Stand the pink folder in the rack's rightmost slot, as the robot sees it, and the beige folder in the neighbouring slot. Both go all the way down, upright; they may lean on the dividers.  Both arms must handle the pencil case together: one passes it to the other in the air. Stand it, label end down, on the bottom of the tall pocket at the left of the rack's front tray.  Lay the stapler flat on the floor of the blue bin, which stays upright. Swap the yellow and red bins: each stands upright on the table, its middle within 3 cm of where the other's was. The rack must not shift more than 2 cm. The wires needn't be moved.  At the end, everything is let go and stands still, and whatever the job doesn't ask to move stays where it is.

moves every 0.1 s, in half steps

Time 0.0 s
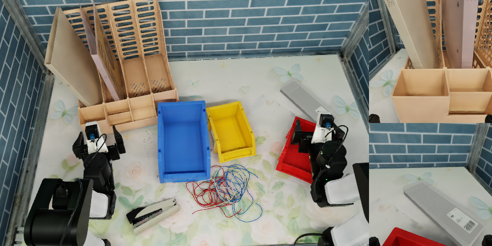C559 R600715385511515598599492490089 L437713375474513596597503526089

L514488508503500497476
L527476516504500495476
L554446536509498490473
L573414551517496484484
L565414549517494482491
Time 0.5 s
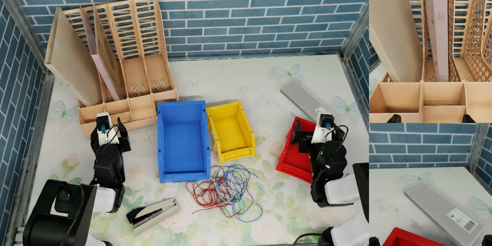C559 R600715385511515598599492490089 L448706381478509597598498522051

L540438534512492485500
L511474513503490488500
L499488504500490494500
L498490501502494494500
L499484502505496495500
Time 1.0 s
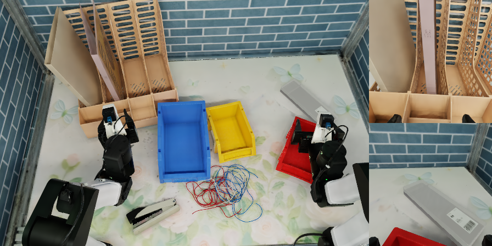C559 R600715385511515598599492490089 L451703384475509596597494526051

L501478504507498496500
L501478504507498496500
L501480504507500498500
L501484502
L502488501
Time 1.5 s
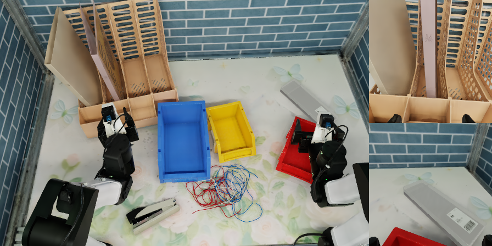C559 R600715385511515598599492490089 L451702384474508596596493526051

L502490501
L502492501
L500496500
hold
hold
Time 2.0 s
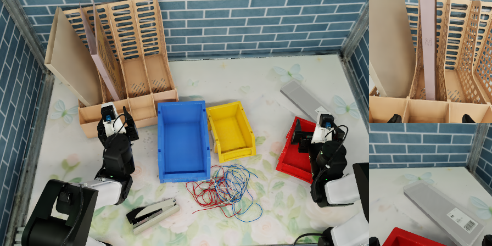C559 R600715385511515598599492490089 L451700384474507596596492526050

hold
hold
hold
L494502521
L489502541
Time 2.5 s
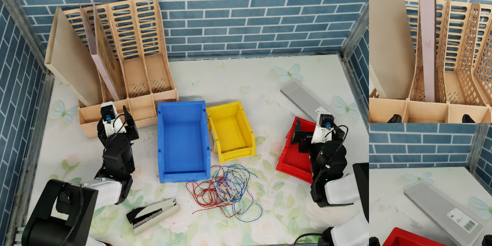C559 R600715385511515598599492490089 L451699385474505597596492526050

L476504587499502498500
L465514621496504499500
L464520625494506498500
L474522611492508498500
L488528582490508499500
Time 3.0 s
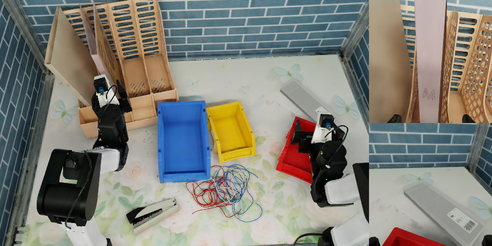C559 R600715385511515598599492490089 L445696407474502596596489526050

L493534564490506499500
L493540540487506501500
L493544525485504500500
L492540512487502501500
L495536511489502501500
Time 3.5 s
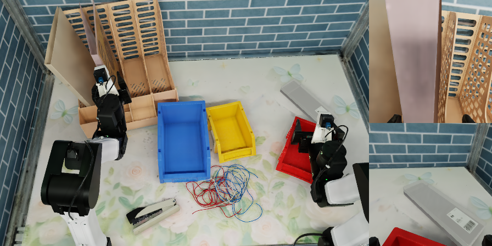C559 R600715385511515598599492490089 L444696413476503597596489524050

L493538509489500501500
L494536507489500501500
L494534507490500499460
L494534507490500499460
L495530505490500499469
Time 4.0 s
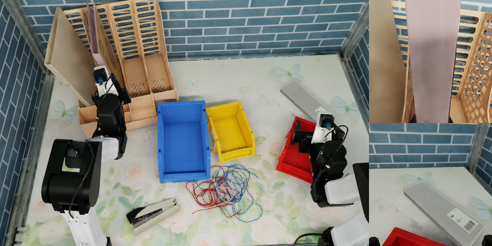C559 R600715385511515598599492490089 L444697414476504597596489524018

L501526502492502500483
L500526500492502500483
L500526500492500500483
L500526500492500500490
L500524500491500502490
L500512500498500501490
L500498500504500499490
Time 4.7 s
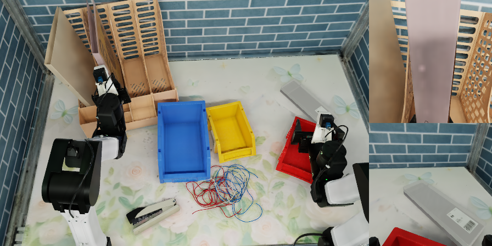C559 R600715385511515598599492490089 L444697414476503597596489524018

L504466495509500505490
L506436487516500511490
L506460487506500510490
L506484487497500510490
L506484487497500510490
L504484486497500510490
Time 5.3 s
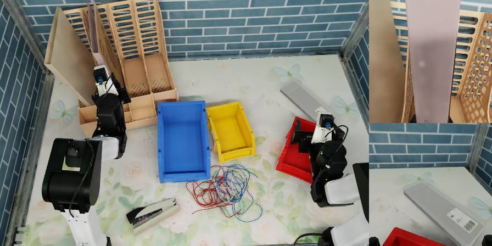C559 R600715385511515598599492490089 L444697414476503597597489524018

L501484488497498510490
L502484486498498508490
L502484486500498508490
L501484488500498508490
L499484487500498506490
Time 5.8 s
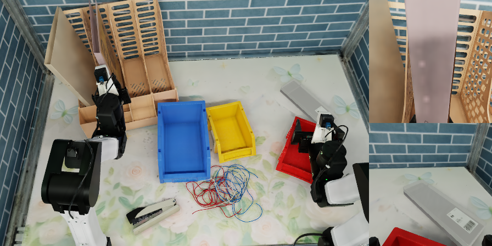C559 R600715385511515598599492490089 L444697414477504597597492523018

L498484491
L498486493
L497486497
L496486499504498499490
L496486499505498497490
L496486499505498497490
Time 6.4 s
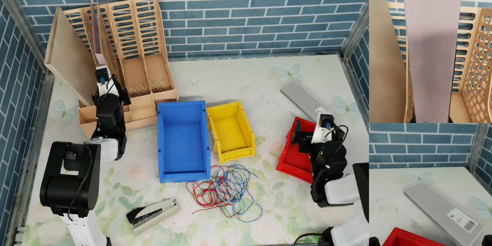C559 R600715385511515598599492490089 L444697413477505597597495523018

L498486499505498497490
L498488501505498497490
L498488501507498498490
L499488502
L500488500
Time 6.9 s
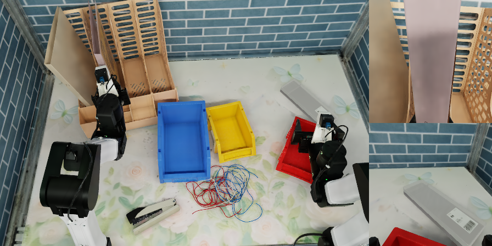C559 R600715385511515598599492490089 L443697413475505597597495525018

L501488502
L503488503
L504488501
L504480501506502500490
L504474499508502500490
L505456497512502501490
L507436496516502502490
L508414492517502507490
L511392491516502511490
